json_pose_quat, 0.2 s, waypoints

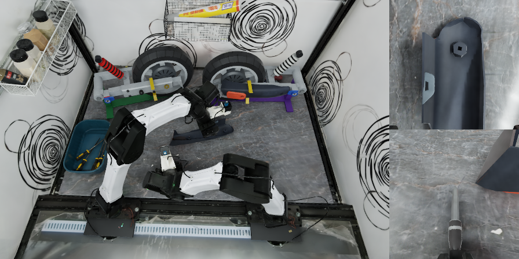R 189 110 38, 78 23 -58, 27 -96 -1, 10. L 342 -64 93, 13 -37 -92, -95 -32 0, 87. Camera -130 -11 886, 49 2 -87, 3 -100 0
{"right": {"position": [0.189, 0.110, 0.038], "rotation": [0.067, -0.882, -0.119, -0.452], "gripper": 0.010}, "left": {"position": [0.342, -0.064, 0.093], "rotation": [0.116, 0.796, -0.571, 0.164], "gripper": 0.087}}

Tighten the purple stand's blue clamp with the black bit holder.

{"right": {"position": [0.200, 0.114, 0.035], "rotation": [0.046, -0.873, -0.119, -0.471], "gripper": 0.000}, "left": {"gripper": 0.088}}
